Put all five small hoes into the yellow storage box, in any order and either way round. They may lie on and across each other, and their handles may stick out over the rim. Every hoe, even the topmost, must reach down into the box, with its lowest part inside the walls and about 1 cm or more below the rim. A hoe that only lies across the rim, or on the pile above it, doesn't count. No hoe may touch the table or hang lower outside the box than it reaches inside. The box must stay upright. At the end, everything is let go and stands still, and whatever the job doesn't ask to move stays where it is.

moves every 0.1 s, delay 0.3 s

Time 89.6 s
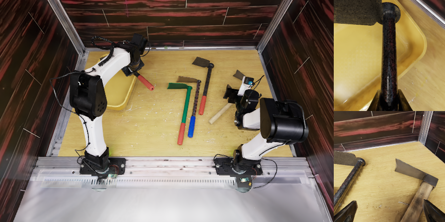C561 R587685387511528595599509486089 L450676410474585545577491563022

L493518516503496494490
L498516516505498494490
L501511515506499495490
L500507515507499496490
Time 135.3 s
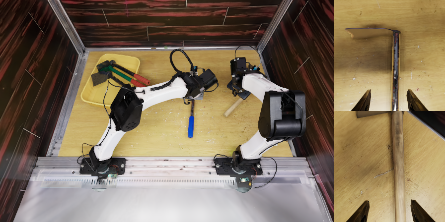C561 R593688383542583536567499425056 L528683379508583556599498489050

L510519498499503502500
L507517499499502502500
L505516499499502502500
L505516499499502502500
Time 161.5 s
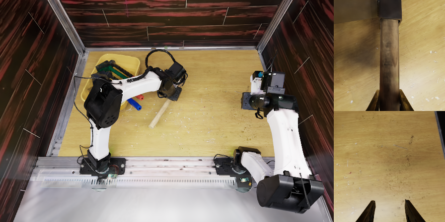C561 R584664354506582557600499490039 L504691379518593532590497456024

L468433517511477494490
L463433516511475495490
L459436514511475495490
L457440511511475496490
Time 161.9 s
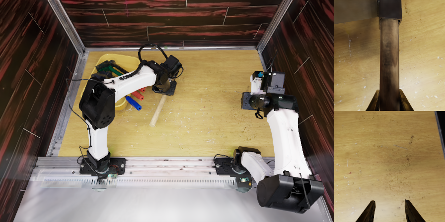C561 R584664354506582557600499490039 L497684381512594533596497473024

L456445509511475497490
L455449508511476497490
L454453506511477497490
L450458502510476499490
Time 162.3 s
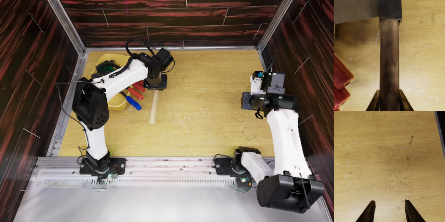C561 R584664354506582557600499490039 L484677382503595532600498496024

L449465499509477500490
L450472497508479501490
L451478495508480501490
L451480495508481501490
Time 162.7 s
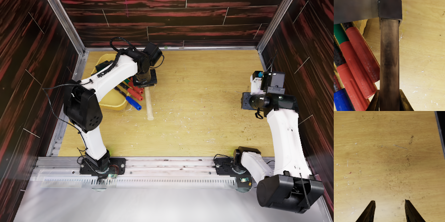C561 R584664354506582557600499490039 L472672382497595531598497518024

L452480495509482502490
L452480497509482502490
L453481497509482502490
L452484497508483503490
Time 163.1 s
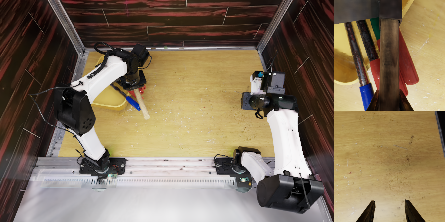C561 R584664354506582557600499490039 L457673379490596525593500537024

L455491497507484503490
L458497498507486502490
L467506501506489501490
L476512506507493500490
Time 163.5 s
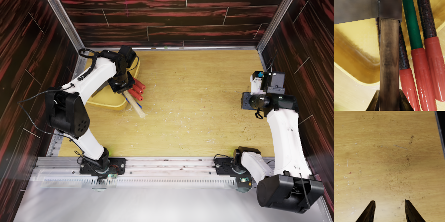C561 R584664354506582557600499490039 L444675376485597520584502554024

L487514512508497498490
L494514515508499497490
L497512515507500497490
L496510515506500499490
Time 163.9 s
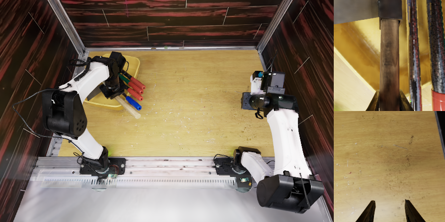C561 R584664354506582557600499490039 L433683373482598513577506563024

L496507515506501499490
L495504515506501500490
L495500514506501501490
L494499511505501501490
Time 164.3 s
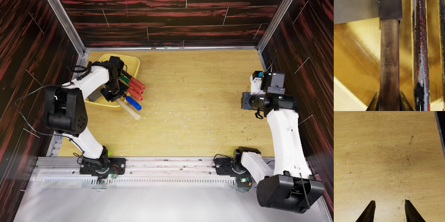C561 R584664354506582557600499490039 L433691374486598512576503565024

L492499510504501501490
L491499510504501502490
L491500509504501502490
L492500508503501502490
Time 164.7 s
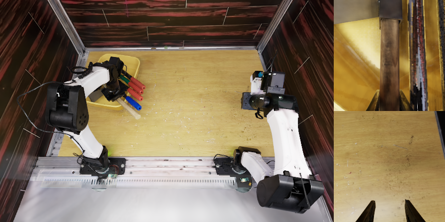C561 R584664354506582557600499490039 L432693377487598514576501565024

L493499505502501502490
L494498504
L495497503
L495497503
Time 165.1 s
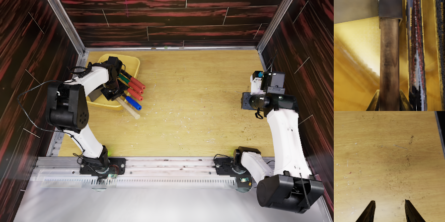C561 R584664354506582557600499490039 L431694379487598516576500564024

L495497503
L495497503
L495497503
L495497503
L496497503
L496497502
L497497502
L497497502
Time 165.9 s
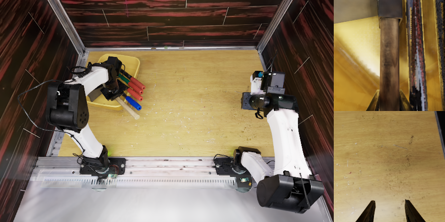C561 R584664354506582557600499490039 L431694379487598516577500564024

L498497502
L498497502
L498497502
L498497502
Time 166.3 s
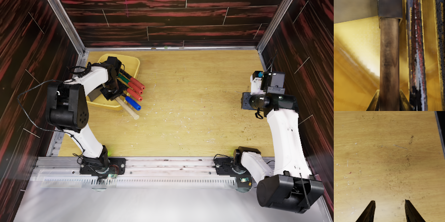C561 R584664354506582557600499490039 L430694379487598516577500564024

L498497502
L498497501
L499497501
L499497501
L499497501
L499498501
L500498500
L501498499
L501498499
L502499499
L502499499
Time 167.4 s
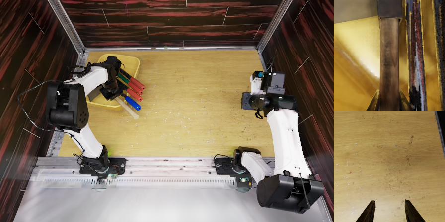C561 R584664354506582557600499490039 L429694380486598517577500564024

L502499499
L502499499
L503499499500500499514
L503500499500500499507
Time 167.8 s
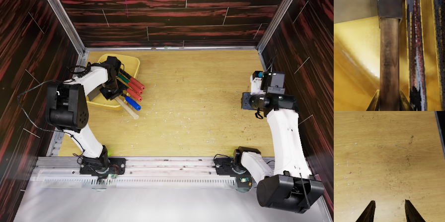C561 R584664354506582557600499490039 L429694380485597517577501564024

L503500500500500499506
L504503499
L505506498498501497500
L505506498498501498500
L505506498498501498500
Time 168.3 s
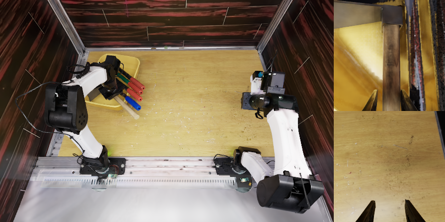C561 R584664354506582557600499490039 L428692380484597519577500564031

L504489498498501498500
L503472498
L502452489502504500500
L501439481506507503500
L499443465509511506500
L498452459511515509500
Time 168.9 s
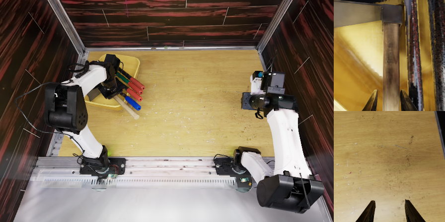C561 R584664354506582557600499490039 L429689380485597518577500564031

L495467457510516511500
L492478456508516513500
L492480461509516514500
L492479462511516514500
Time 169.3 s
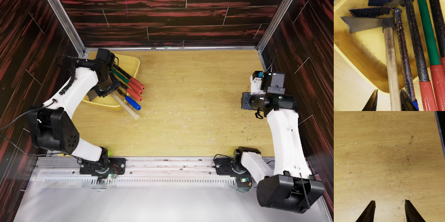C561 R584664354506582557600499490039 L430672374486594531581493558031

L493480468510514513500
L492484474508511512500
L493492486503507509500
L494500493500504508500
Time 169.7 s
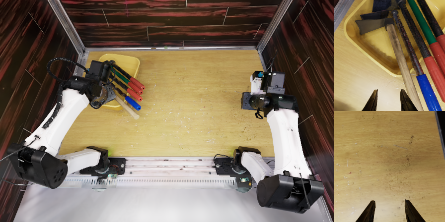C561 R584664354506582557600499490039 L429664358484587547590494542031

L495503498498502506500
L496503499499502505500
L496502500499502504500
L496502500499501504500
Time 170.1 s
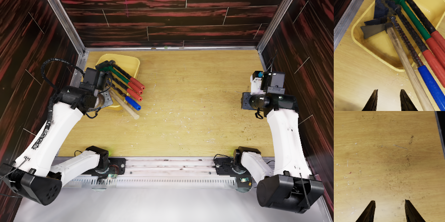C561 R584664354506582557600499490039 L428660354483583553593496536031

L497501500500501503500
hold
hold
hold
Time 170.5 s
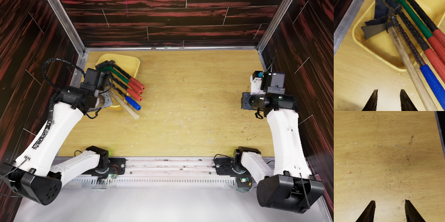C561 R584664354506582557600499490039 L428660353482583553594498535031

hold
hold
hold
hold
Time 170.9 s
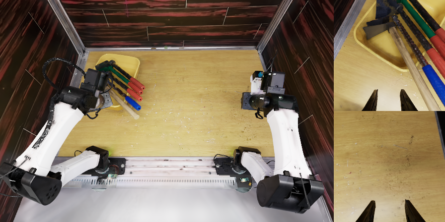C561 R584664354506582557600499490039 L427661353480583552594501534031

hold
hold
hold
hold
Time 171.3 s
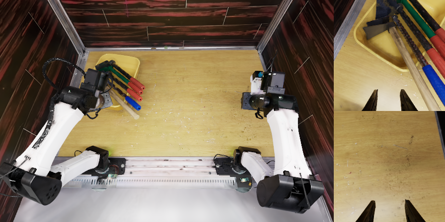C561 R584664354506582557600499490039 L427661353480583552594501534031

hold
hold
hold
hold
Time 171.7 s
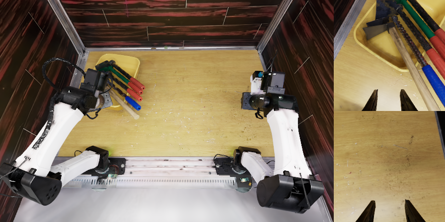C561 R584664354506582557600499490039 L427661353481583553594500534031

done
